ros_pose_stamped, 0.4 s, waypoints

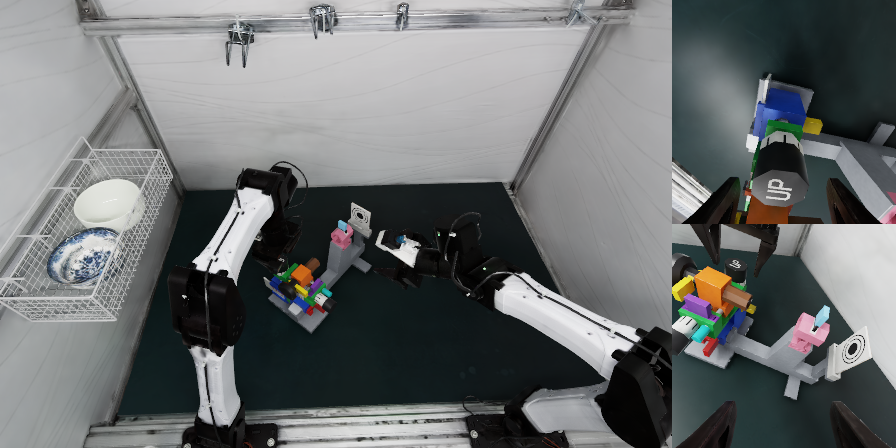R 321 -42 220, 50 72 -48, 87 -39 32, 68. L 352 199 177, 0 -1 -100, 89 -46 0, 65. Camera -129 82 875, 64 -2 -77, -4 -100 -1
right_pose: {position: {x: 0.3214, y: -0.0424, z: 0.2197}, orientation: {x: -0.675, y: -0.533, z: -0.488, w: 0.149}}
right_gripper: {position: 0.0677}
left_pose: {position: {x: 0.3521, y: 0.1985, z: 0.1773}, orientation: {x: 0.854, y: 0.520, z: -0.005, w: 0.005}}
left_gripper: {position: 0.0654}

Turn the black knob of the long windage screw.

right_pose: {position: {x: 0.2924, y: -0.0089, z: 0.2244}, orientation: {x: -0.629, y: -0.468, z: -0.603, w: 0.146}}
right_gripper: {position: 0.0611}
left_pose: {position: {x: 0.3422, y: 0.1879, z: 0.2007}, orientation: {x: 0.861, y: 0.509, z: 0.009, w: 0.013}}
left_gripper: {position: 0.0658}
